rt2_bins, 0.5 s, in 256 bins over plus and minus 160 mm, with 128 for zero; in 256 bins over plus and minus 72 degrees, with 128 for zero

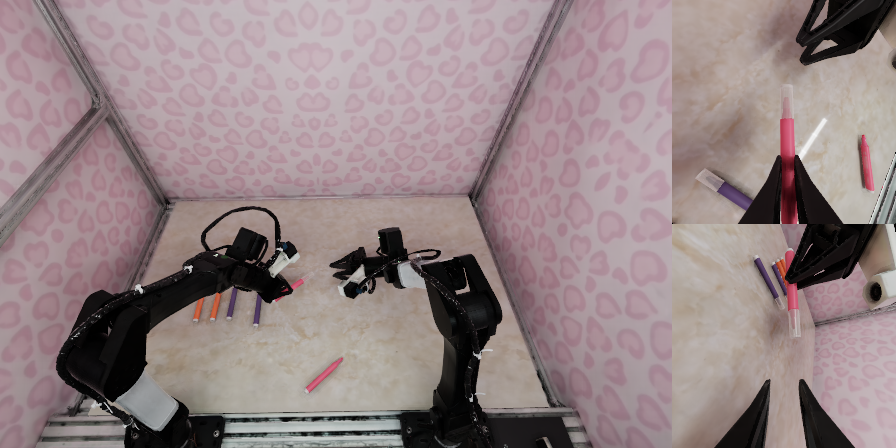R 383 -61 86, 17 92 -37, 44 26 86, 31. L 318 72 98, 18 -55 -82, -74 -62 25, 14. Camera -114 -58 881, 64 0 -77, -2 -100 -1

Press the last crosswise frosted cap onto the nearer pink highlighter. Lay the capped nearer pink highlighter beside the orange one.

0 149 98 123 102 189 81 171 129 234 114 142 122 171 231
